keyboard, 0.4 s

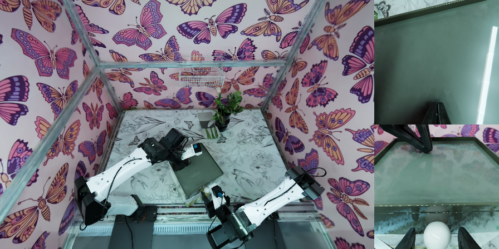R 88 720 207, -45 33 83, 88 1 47, 49. L 1 679 327, 55 82 13, 23 -1 -97, 0. Camera 902, -1 77 64, 100 1 0

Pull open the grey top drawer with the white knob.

R> d1 f2 w1 x13
